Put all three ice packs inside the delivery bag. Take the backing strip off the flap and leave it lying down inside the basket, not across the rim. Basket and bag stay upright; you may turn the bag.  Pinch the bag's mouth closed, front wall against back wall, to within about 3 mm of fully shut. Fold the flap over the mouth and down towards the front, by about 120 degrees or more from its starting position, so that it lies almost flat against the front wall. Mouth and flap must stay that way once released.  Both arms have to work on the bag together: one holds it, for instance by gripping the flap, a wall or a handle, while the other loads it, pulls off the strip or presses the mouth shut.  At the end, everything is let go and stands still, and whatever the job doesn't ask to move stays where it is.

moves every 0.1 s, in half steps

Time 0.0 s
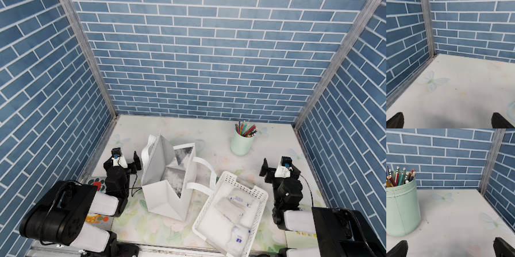C547 R594662357523509597597490478093 L425667367477514596597502523092

R492514499490496500500
R485528497481492497500
R479540496473488497500
R475542496471486497500
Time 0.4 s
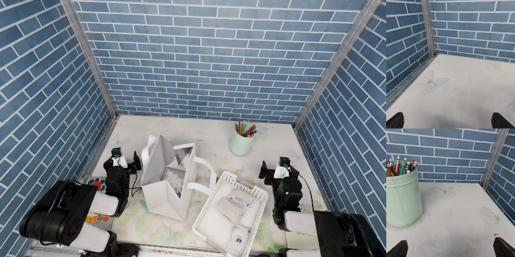C547 R593666355520517596598488481093 L425667367477514596597502523092

R467534498471484495500
R461522499473480495500
R456506502476478492500
R458500502476478492500
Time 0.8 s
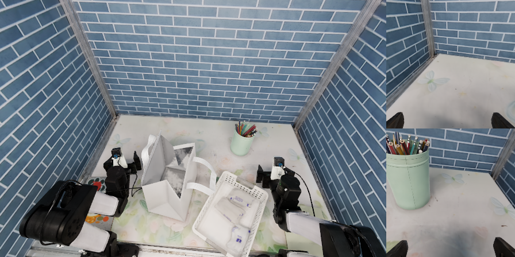C547 R590670354514528595598485490093 L425667367477514596597502523092

R457504498474476493500
R458508492472476493500
R457508488472476493500
R456508484472476493500
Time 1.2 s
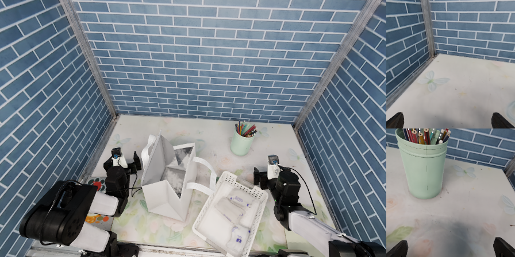C547 R584671353505540591598481503093 L425667367477514596597502523092

R456504482472476493500
R459500477472476493500
R458498473474476493500
R460496471474476493500
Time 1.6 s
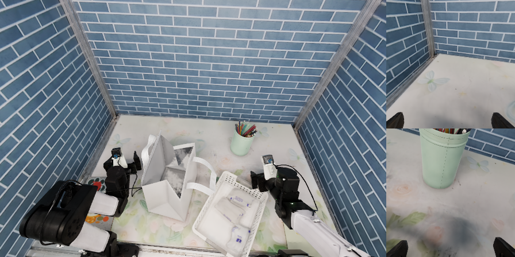C547 R579671350497551586597479515093 L425667367477514596597502523092

R459496467472476493500
R461494465472476493500
R462492458474476493500
R463492454474476493500
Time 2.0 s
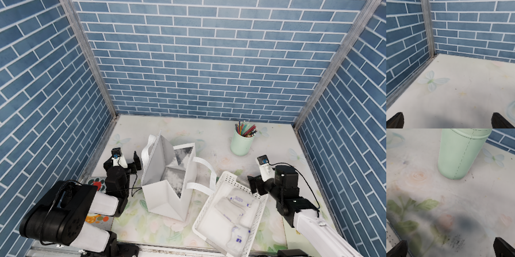C547 R574671345491561578594478528093 L425667367477514596597502523092

R464492450474476493500
R464490450474476493500
R466488445475474495500
R467486441475474495500
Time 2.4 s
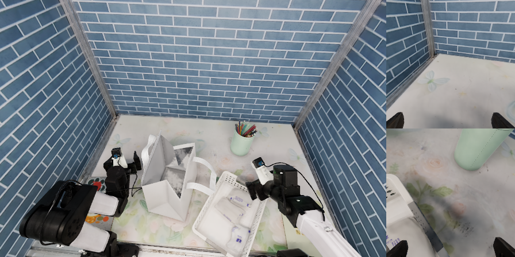C547 R569670338486570570589479540093 L425667367477514596597502523092

R468484437475474495500
R466484435475474495500
R467484433473474497500
R470484428473474497500
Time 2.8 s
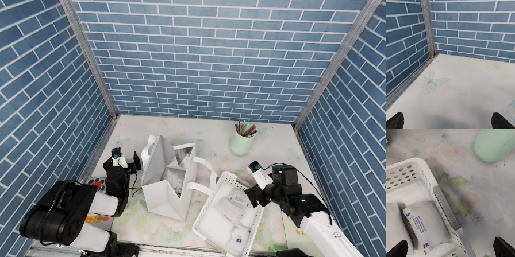C547 R565668330480578559584482551093 L425667367477514596597502523092

R472482426475474496500
R471482422475474496500
R473480422475472496500
R475480419475472496500
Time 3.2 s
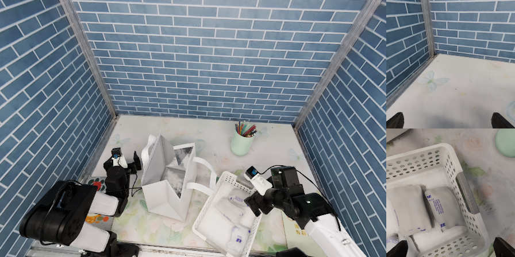C547 R562666322476584550578486561093 L425667367477514596597502523092

R478480417475472498500
R478480415475472498500
R480480414475474498500
R481480418475474498500
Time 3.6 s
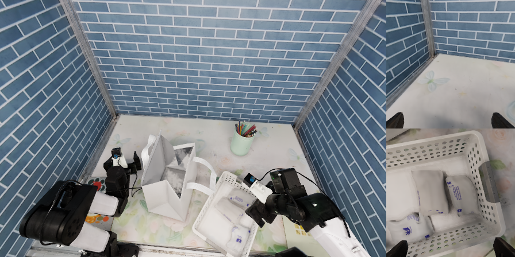C547 R559663310472589536569492572093 L425667367477514596597502523092

R486482435482480499500
R488482443484482501500
R489482449486482503500
R487480452488482502500
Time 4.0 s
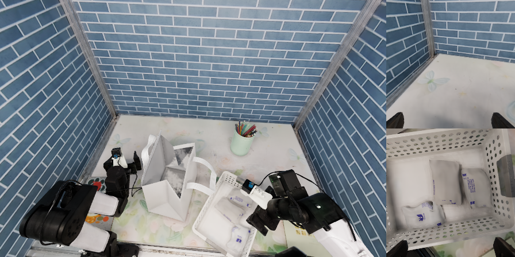C547 R557662304471591528563496577093 L425667367477514596597502523092

R489482463492486503500
R490484465492488503500
R492484469494488503500
R490482467494488503500
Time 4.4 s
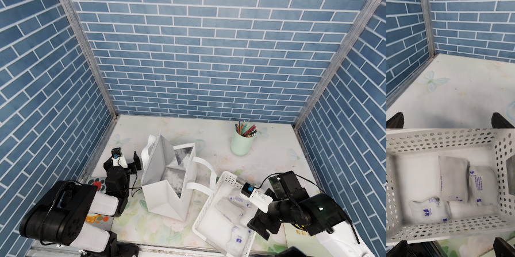C547 R557661301470592525560498580093 L425667367477514596597502523092

R490480469494488503500
R489478472496488503500
R487478474497488505500
R490482477497490505500
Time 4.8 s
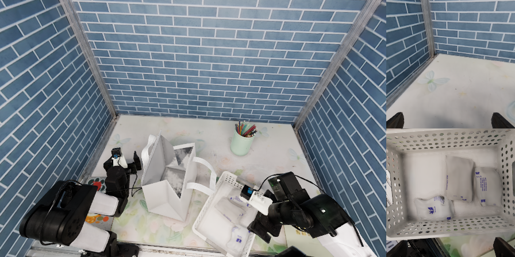C547 R555660299468592523556499583093 L425667367477514596597502523092

R493484483497492505500
R495486485496494503500
R495486487498494502500
R495486487
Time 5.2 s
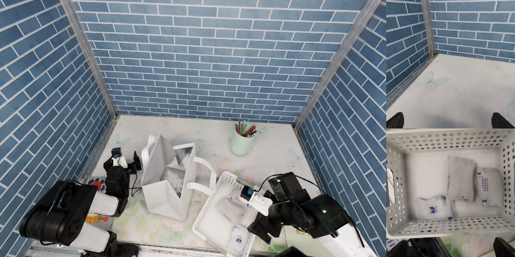C547 R555659298468592522556499583093 L425667367477514596597502523092

R495486487
R496490489
R497494492
R499498494
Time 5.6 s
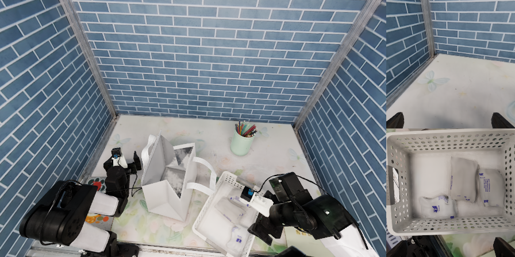C547 R555658297466592522554500584093 L425667367477514596597502523092

hold
hold
hold
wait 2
L502506500486508499500
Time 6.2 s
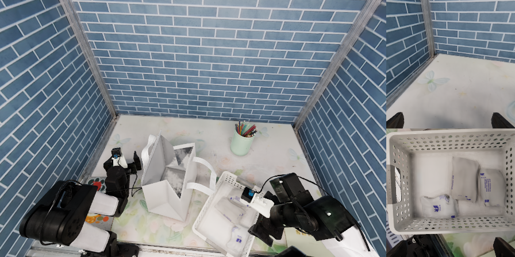C547 R555658296466592522554500584093 L425668367477515596597502522092

L504512499471516497500
L503472506477518494500
L505434517485516495500
L512418520489514496500
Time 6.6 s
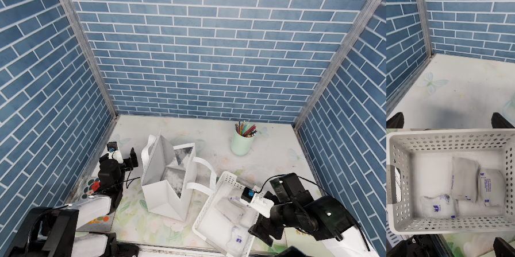C547 R555658296466592522554500584093 L424659368483519597598501517092

L514414520487512498500
L519414513486510499500
L520408507486508501500
L524406498484506501494
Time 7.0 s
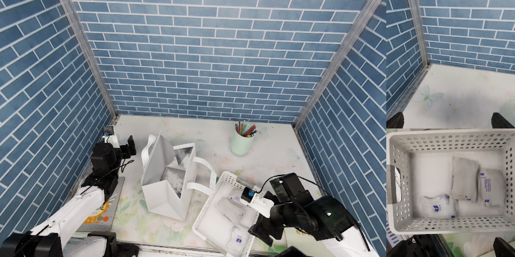C547 R555658296466592522554500584093 L426642372487521597599501514091

L529404493482506503494
L538408483480506502489
L538410475480504502492
L542416464478500502487
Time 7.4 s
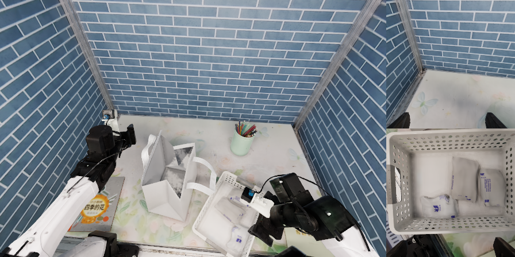C547 R555658296466592522554500584093 L433624372492526596600502508077

L543418456476498502491
L549426448474498501487
L549440444472496501491
L551466446470496502485
